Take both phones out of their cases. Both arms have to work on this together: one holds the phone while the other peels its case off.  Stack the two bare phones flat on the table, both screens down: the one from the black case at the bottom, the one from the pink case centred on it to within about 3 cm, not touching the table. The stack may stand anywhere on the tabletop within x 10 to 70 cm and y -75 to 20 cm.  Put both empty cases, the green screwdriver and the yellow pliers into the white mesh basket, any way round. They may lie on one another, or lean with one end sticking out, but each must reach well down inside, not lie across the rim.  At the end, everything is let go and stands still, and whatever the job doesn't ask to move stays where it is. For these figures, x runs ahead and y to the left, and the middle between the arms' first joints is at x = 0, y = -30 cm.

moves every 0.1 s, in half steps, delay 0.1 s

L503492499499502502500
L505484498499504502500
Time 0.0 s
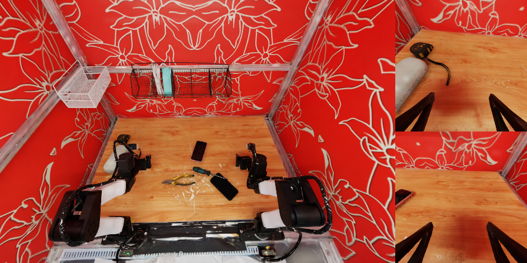C550 R567696378495541591600497507094 L421696372500549587600495502094

L514480492496512505500
L523474489495520507500
L539472487493532512500
L554476482490542515500
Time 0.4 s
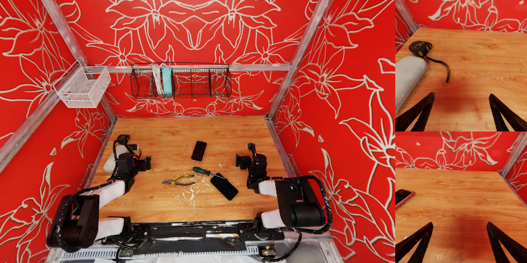C550 R567696378495541591600497507094 L422696370503552585600497499094

L560482477487548517500
L561486474486550516500
L555488473486546516500
L554488475486544514500
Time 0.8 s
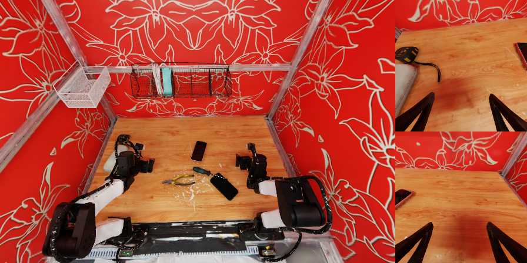C550 R567696378495541591600497507094 L429694367515558580598504479094

L551488476488542515500
L550486476489542513500
L548484475489540513500
L548484475490540511500
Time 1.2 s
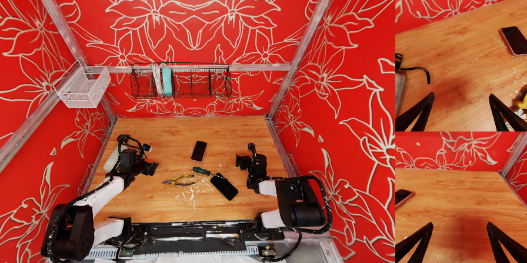C550 R567696378495541591600497507094 L436694364525566571591509460094

L548484475490540511495
L548486473490540511495
L546488472487540512500
L546492472487540512500
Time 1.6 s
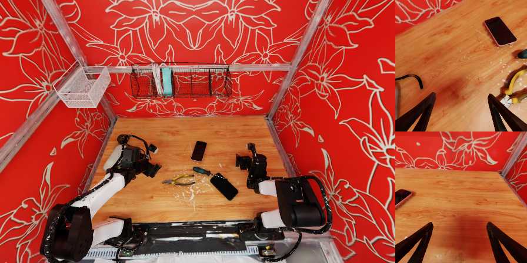C550 R567696378495541591600497507094 L442693361533571563582512444090

L545496472485540512500
L545498470485540512500
L546496468485540512500
L546494468485540512500
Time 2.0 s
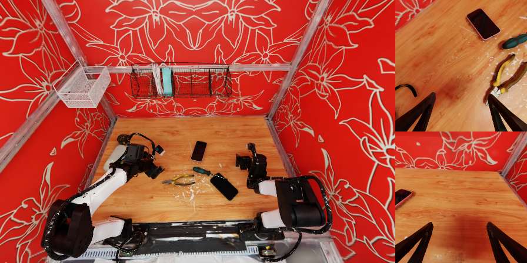C550 R567696378495541591600497507094 L448692358538577552570513429090

L544494467485538512500
L543494469483538511500
L542496467483538511500
L542496467483538511500
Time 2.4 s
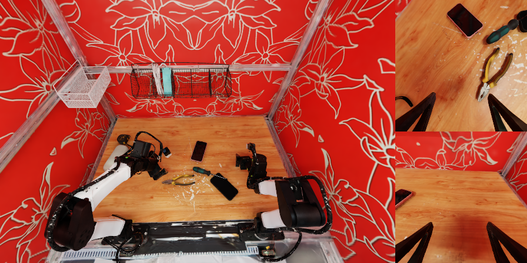C550 R567696378495541591600497507094 L455692355540582540555513417090

L544496463483540511495
L544494463482540513495
L547496460481544512500
L550496457478546513500
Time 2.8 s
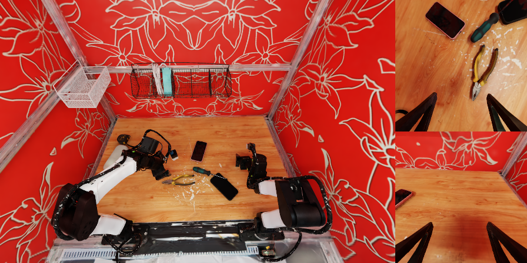C550 R567696378495541591600497507094 L461691352541587527538511408086

L548502458478544513500
L543506458481540512500
L534512461481530510500
L530516466485524507500
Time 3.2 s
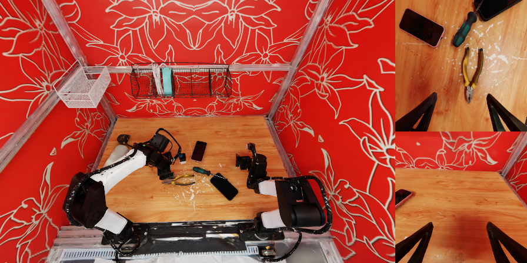C550 R567696378495541591600497507094 L469692348538592513517506402086

L524518477488516504500
L518518485491510501500
L514516490494506500500
L515514493496504499500
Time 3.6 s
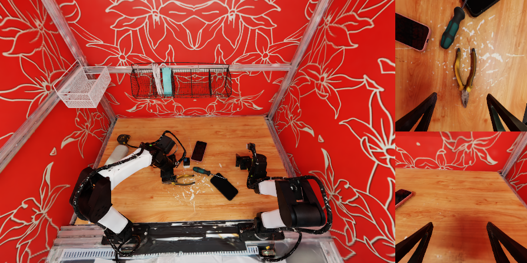C550 R567696378495541591600497507094 L472695346536593506510502401086

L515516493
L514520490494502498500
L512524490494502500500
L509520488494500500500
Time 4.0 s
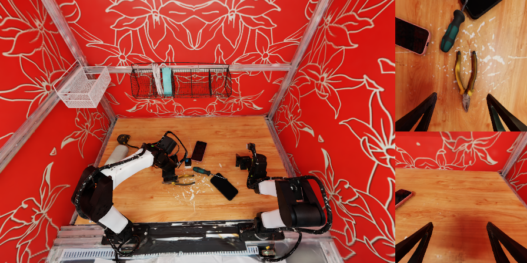C550 R567696378495541591600497507094 L474697346536593507509504400086

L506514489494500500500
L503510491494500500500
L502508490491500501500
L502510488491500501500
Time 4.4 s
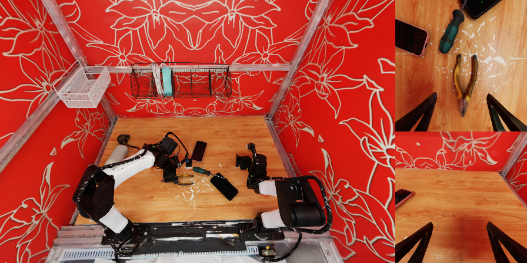C550 R567696378495541591600497507094 L475698346537593507508504400086

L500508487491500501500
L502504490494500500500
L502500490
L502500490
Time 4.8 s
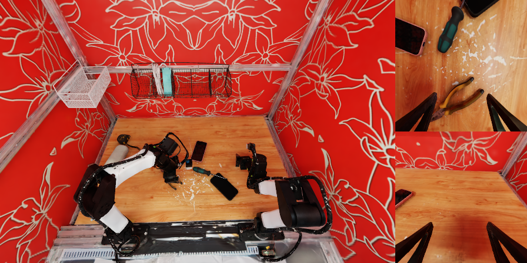C550 R567696378495541591600497507094 L475699346536593505508503400086

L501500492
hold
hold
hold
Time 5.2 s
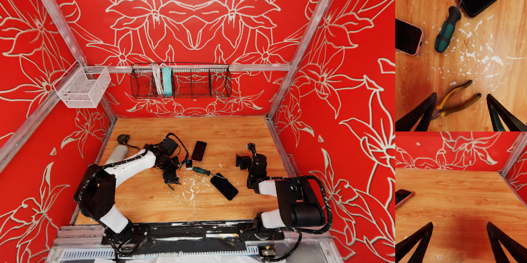C550 R567696378495541591600497507094 L475699345536593504508501400086

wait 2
L495504502502514505500
L489506502504528508500
L484508503506540513500
L483504506510548512500
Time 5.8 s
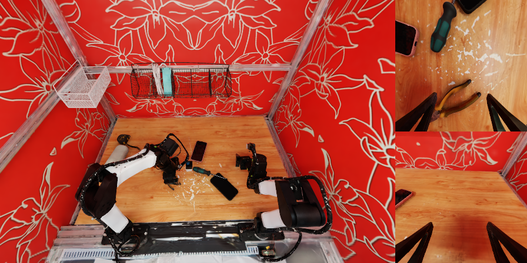C550 R567696378495541591600497507094 L474700344534594500502500400086

L480502508512552513500
L476504508512552515500
L471508509511552517500
L469508508510552519500
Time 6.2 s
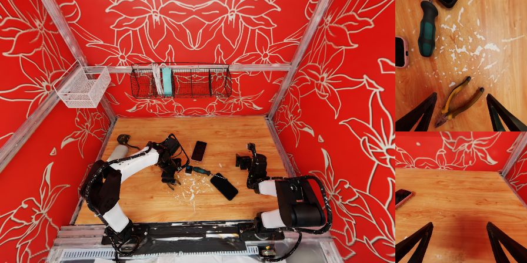C550 R567696378495541591600497507094 L473701344530595496478502402086

L467508507510554519505
L467506507510554519505
L467508507512556519505
L466508506512558519500
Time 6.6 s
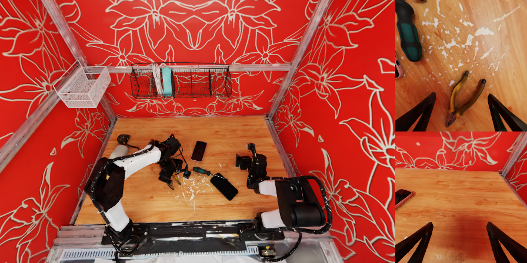C550 R567696378495541591600497507094 L471703344522597493455504411090

L466510506509558521500
L467512507509558521500
L472516507508548518500
L473518505507540515500
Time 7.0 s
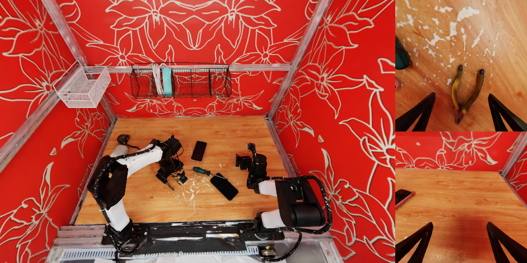C550 R567696378495541591600497507094 L467705345513599492434503425091

L480526503506528513500
L483532500503520510500
L485534499501514509500
L487530500502510507500
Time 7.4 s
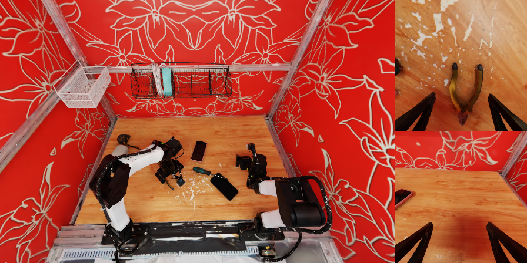C550 R567696378495541591600497507094 L466708345509599493425502434091

L490526503502506505500
L491524501502504505500
L491526501502504505500
L489526500502504507500
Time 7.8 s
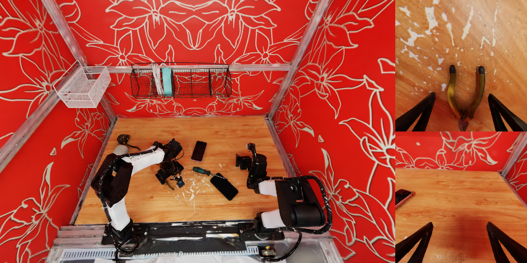C550 R567696378495541591600497507094 L466711346509599493424502435091

L489524500502504507500
L489516500500504506500
L490512498500504504500
L490508498500504504500
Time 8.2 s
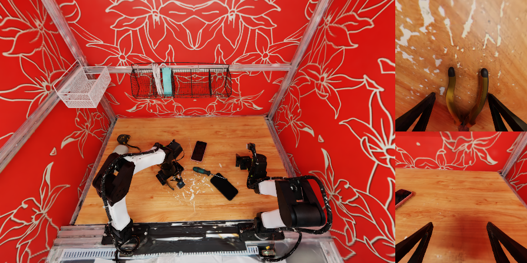C550 R567696378495541591600497507094 L466714346508599493424502435091

L488508498500504504500
L489506496500504506500
L489506496500504506500
L489506496
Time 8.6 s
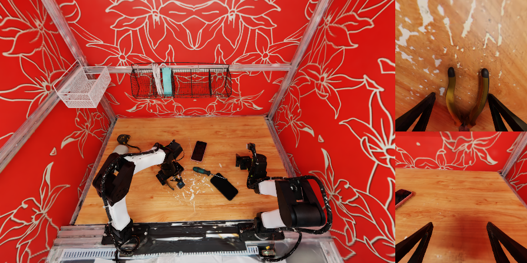C550 R567696378495541591600497507094 L466714346508599493423502436091

L491506497
L494504498499500502460
L498502499499500502460
L498500499500500500460
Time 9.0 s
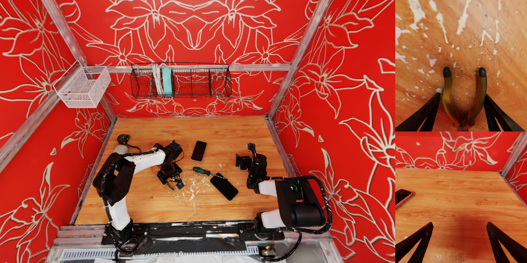C550 R567696378495541591600497507094 L465715346506600493422501437068

L500500500500500500460
L498500499500500500460
L498500499500500500460
hold
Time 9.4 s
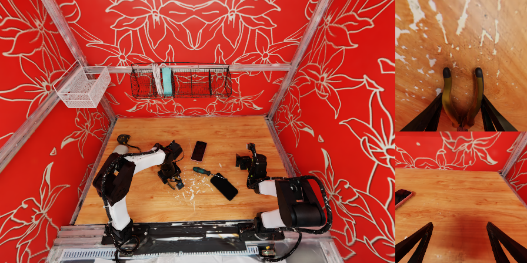C550 R567696378495541591600497507094 L464715346506600493422500437062

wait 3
L500464500
L499430497
L498408499501496498490
L501390509507494494490
L496382516512488485490
L489384513513482481490
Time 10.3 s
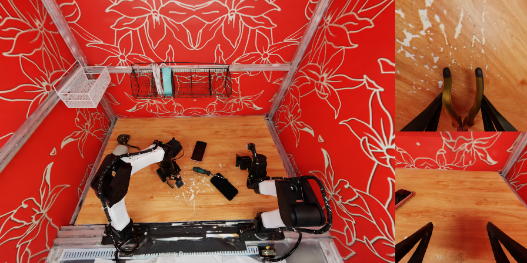C550 R567696378495541591600497507094 L464707345505600491422498437062

L477384515516470474490
L477382517516464468490
L480386520520460463490
L483392522521460461490
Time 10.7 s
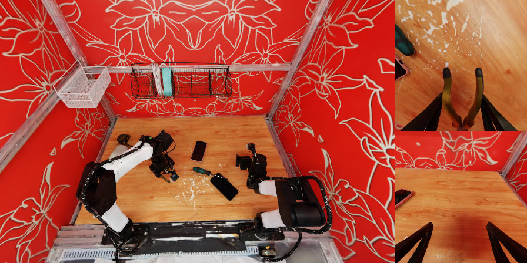C550 R567696378495541591600497507094 L458694347514599499431509428062

L486398520522462459490
L488404521520462458490
L487408519520464458490
L488408521520464458490
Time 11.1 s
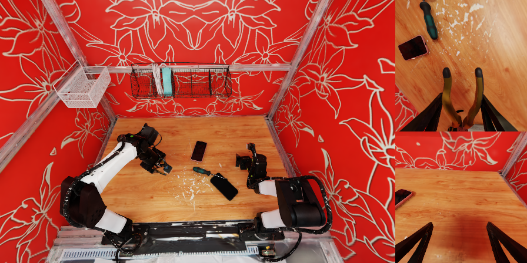C550 R567696378495541591600497507094 L453682350527596511449524417062

L489406519522464459490
L490402522524464458490
L491400524527464457490
L491398529527464457490
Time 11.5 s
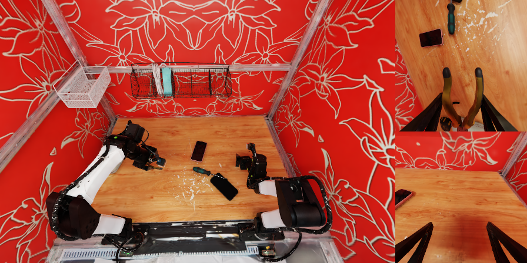C550 R567696378495541591600497507094 L447673351537590522470534411062

L490396533529466455490
L491392535531466456490
L489388536533466457490
L489382534535466457490
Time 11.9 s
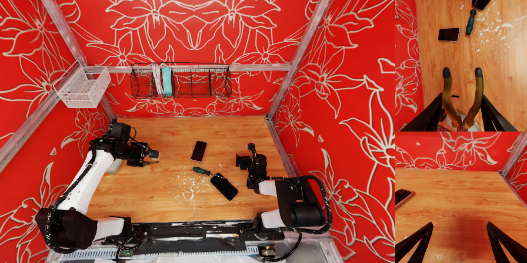C550 R567696378495541591600497507094 L442665353544583536493542410062

L489380536538466456490
L489376536539466457490
L486372538541466458490
L484372537541466460490
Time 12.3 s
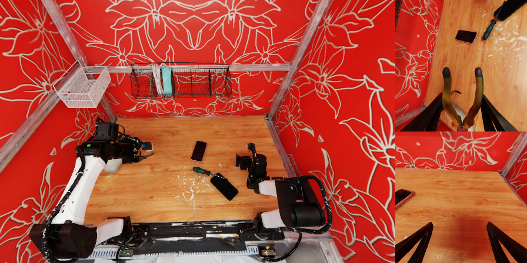C550 R567696378495541591600497507094 L438656355546573551518548414062

L482372536541468460490
L482370536541468460490
L481364534542468460490
L479360533544466461490
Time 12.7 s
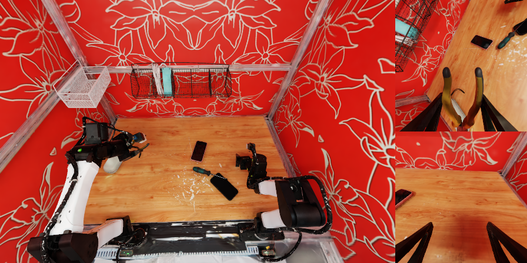C550 R567696378495541591600497507094 L433647359544562564542549423062

L478356530547466464490
L476352530549466465490
L472350530549464467490
L465350530549462467490
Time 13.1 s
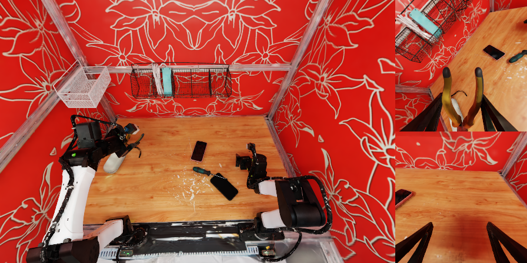C550 R567696378495541591600497507094 L430638362540551576562546437062

L462348528549460467490
L461338526552460470490
L470350517549470478490
L469342514553470479490
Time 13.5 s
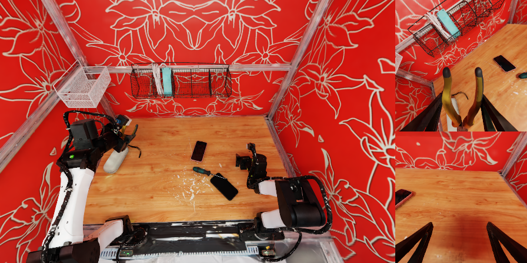C550 R567696378495541591600497507094 L425632365531543585579539452062

L478354507550478486490
L474342507553474483490
L482350504551480489490
L487356500550486493490
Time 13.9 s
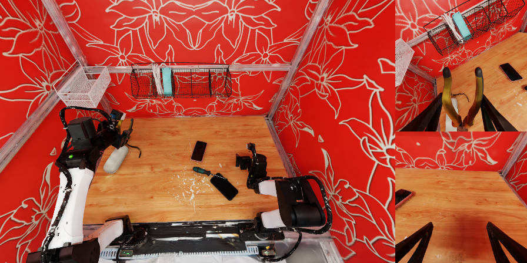C550 R567696378495541591600497507094 L422628368523538590587533463062

L482346502551480489490
L485354499548484492490
L478340502552476487490
L484352503550482491490
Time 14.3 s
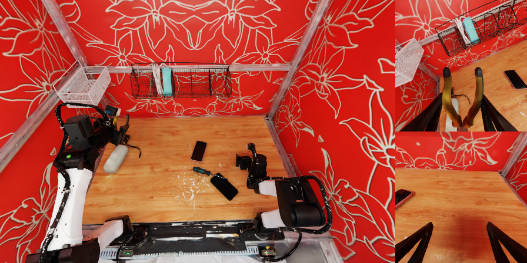C550 R567696378495541591600497507094 L419623368516534593591531473062

L478346507552476485490
L471338509553470479490
L476348506551476483490
L471336504554472482490
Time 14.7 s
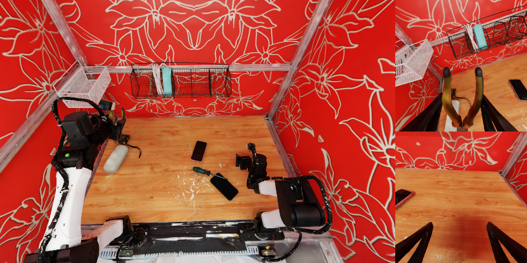C550 R567696378495541591600497507094 L416617370508529595595526485062

L479352499550480486490
L477342500551474483490
L482356496550480486490
L475346497551474483490
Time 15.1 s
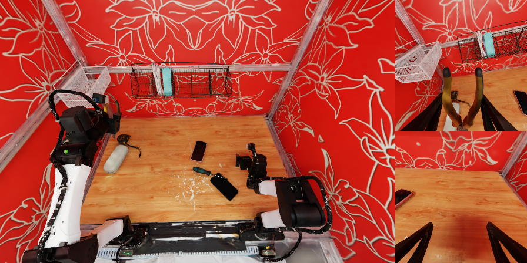C550 R567696378495541591600497507094 L413611372498524597598520496062

L479358492550480486490
L472344494551474483490
L479356488550480486490
L474344490552474481490
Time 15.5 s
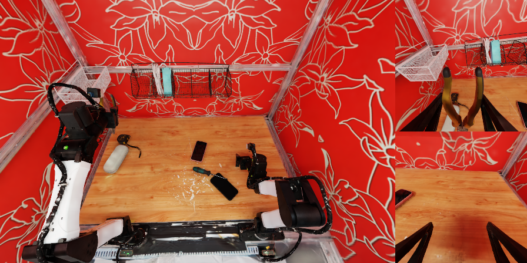C550 R567696378495541591600497507094 L410606374490520597599515507062

L469340491553468477490
L474352488550474480490
L482372480545482487490
L486394474540488491490
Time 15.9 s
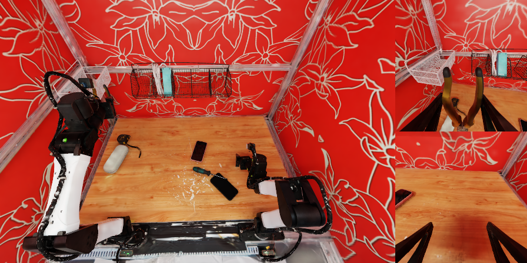C550 R567696378495541591600497507094 L408598377480515597598507519062

L493396474538494495490
L496396475538496495490
L498396476538498495490
L499404478537498497490
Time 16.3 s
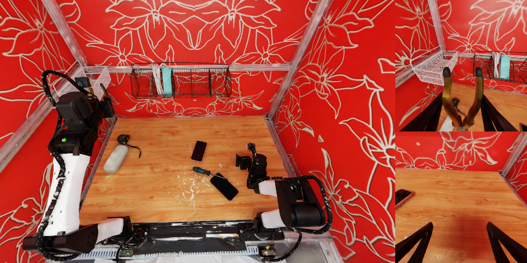C550 R567696378495541591600497507094 L406596376477513596597505523062

L500424483530498498490
L500444487523500500490
L500456489519500501490
L501466492515500501490
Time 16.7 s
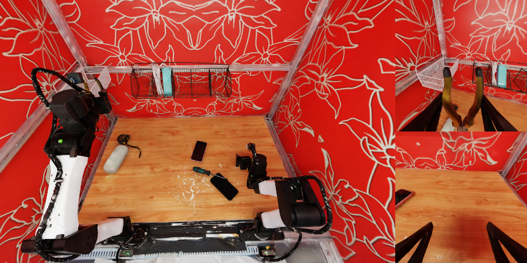C550 R567696378495541591600497507094 L406589375476504597597502524062

L500478494510500502490
L501490498
hold
L500508504
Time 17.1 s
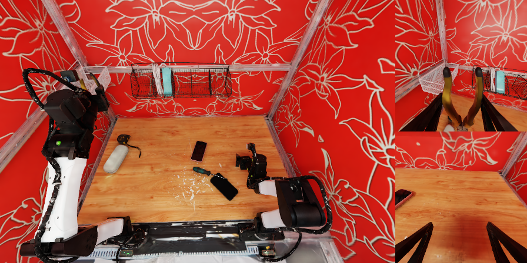C550 R567696378495541591600497507094 L406584373476497597597500524062

L500510504
L500510504
L500510504
L500510504
L500510504
L500510504
L500510504
L486494527502508501490
L472480547506516502490
L459464566512524502490
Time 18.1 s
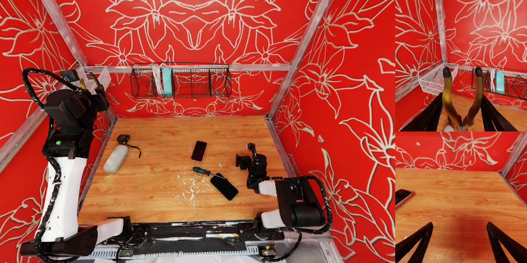C550 R567696378495541591600497507094 L405584375476497597597500524062

L472462553514524503490
L484452549518528502490
L483440547522530504490
L474428554526532503490
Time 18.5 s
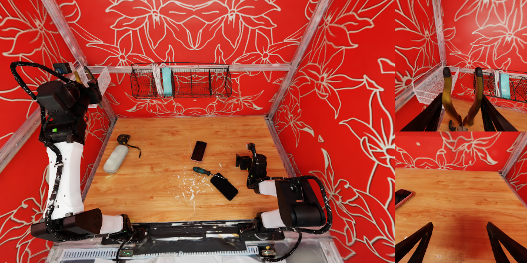C550 R567696378495541591600497507094 L397583384483496599599501517062

L477442538523524502490
L473458539518522502490
L466462539516520502490
L453454547519518501490
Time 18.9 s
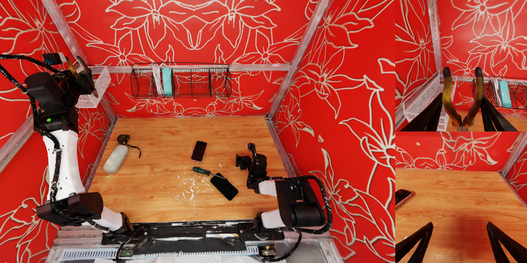C550 R567696378495541591600497507094 L391577392493488599600501507062

L434464546517512500490
L430474545515508499490
L429482542513506499490
L450484526511504500490
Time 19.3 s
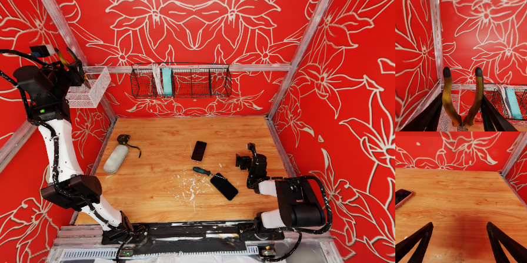C550 R567696378495541591600497507094 L379573400496481598600501504062

L450494526507502498490
L447502529503500499490
L445500529
L455540530488500498490
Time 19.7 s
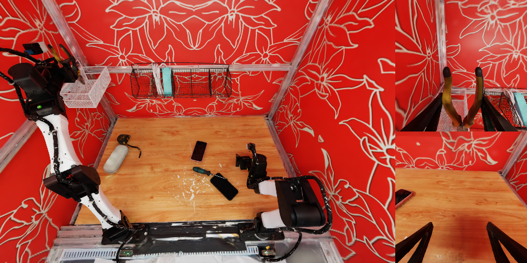C550 R567696378495541591600497507094 L371572405497477597600502504062

L469576531474500495490
L484576526473502492490
L488580526472500494490
L488580526472500496490
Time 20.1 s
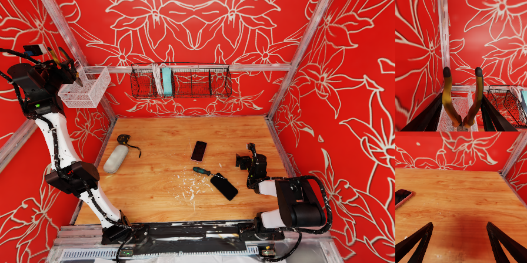C550 R567696378495541591600497507094 L367577408495483598600501505062

L487582525472500496490
L488576526474500497490
L489570524478500496490
L493560519480500497490
